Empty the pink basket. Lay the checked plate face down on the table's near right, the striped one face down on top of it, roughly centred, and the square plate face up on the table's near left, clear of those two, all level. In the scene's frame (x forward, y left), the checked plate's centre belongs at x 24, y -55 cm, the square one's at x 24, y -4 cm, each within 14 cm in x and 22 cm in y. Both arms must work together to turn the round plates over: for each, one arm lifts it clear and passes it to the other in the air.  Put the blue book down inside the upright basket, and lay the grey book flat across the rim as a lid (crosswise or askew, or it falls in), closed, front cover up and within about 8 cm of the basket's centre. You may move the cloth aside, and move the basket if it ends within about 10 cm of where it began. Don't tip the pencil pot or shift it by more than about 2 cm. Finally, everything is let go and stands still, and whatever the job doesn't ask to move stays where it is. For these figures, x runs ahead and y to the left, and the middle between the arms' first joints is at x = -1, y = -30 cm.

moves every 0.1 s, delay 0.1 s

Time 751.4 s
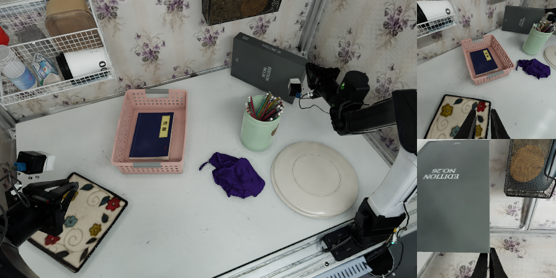C556 R582654426467502594502400503002 L435630309528550582595498469015

hold
hold
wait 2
R499499499500499500524
R499499499500499500524
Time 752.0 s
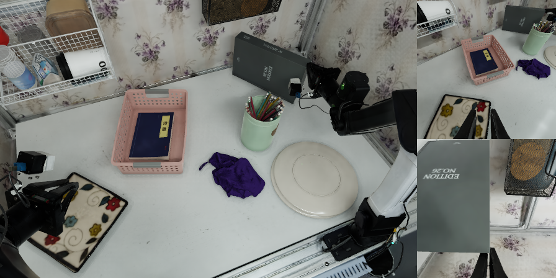C556 R582654426468502595501400502005 L435630309528550582595498469015

R498499499500499500517
R497498499
R498498499
R498498499
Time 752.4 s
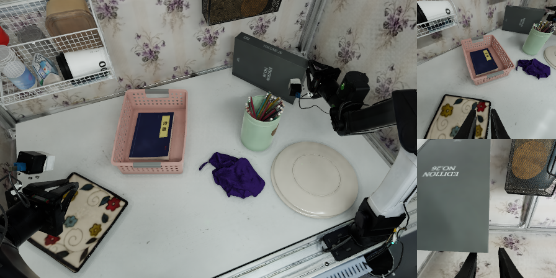C556 R583654426469502595500400503025 L435630309528550582595498469015

R504499491
R510499482
R512498482492500505507
R510493487484502509507
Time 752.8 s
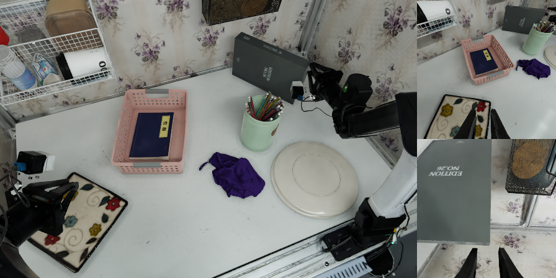C556 R585654422469504595500400504026 L435630309528550582595498469015

R503492496471504516514
R500497502460507522511
R499503506451509525516
R498514502444510526511
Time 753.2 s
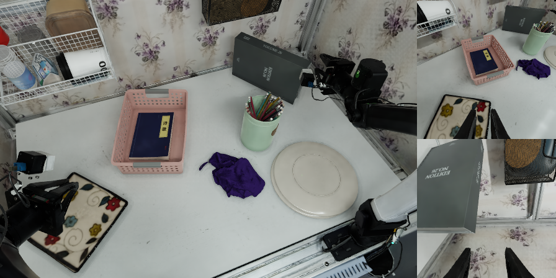C556 R587645422472518594514404523044 L435630309528550582595498469015

R498525496440510526516
R497530492437510527511
R497537490435510527516
R495537485434509528511
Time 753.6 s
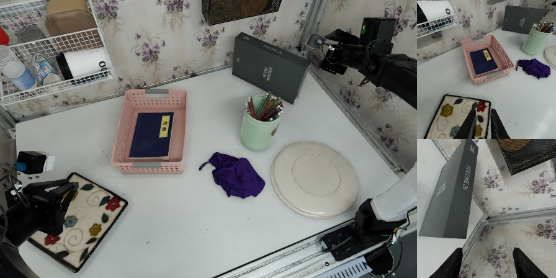C556 R587638427471551581539429558064 L435630309528550582595498469015

R496533480439509526517
R494527476444508524511
R491524474454505520506
R490521475463504517500
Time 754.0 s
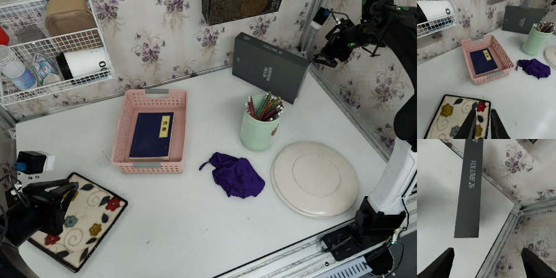C556 R588640429463576553556472578082 L435630309528550582595498469015

R491519476473502512500
R492516481481501508500
R493512487488500506500
R494510493491500505500
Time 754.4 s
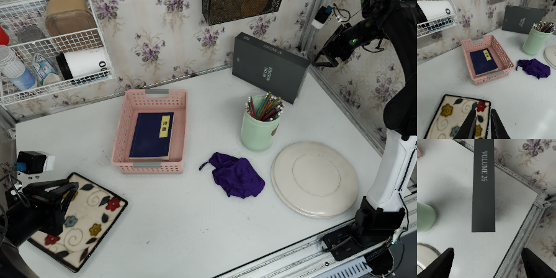C556 R587643424458583537560494580083 L435630309528550582595498469015

R495509497494500504500
R495508499495499504500
R496508500496499503500
R497506500497500502500
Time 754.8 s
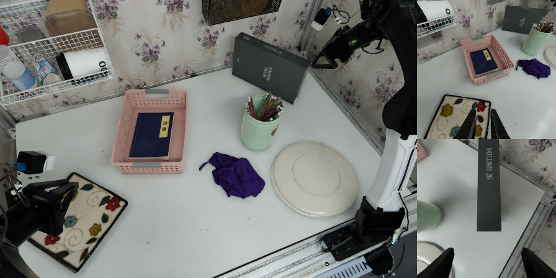C556 R586644423456583534560500580083 L435630309528550582595498469015

R499502500
hold
hold
hold
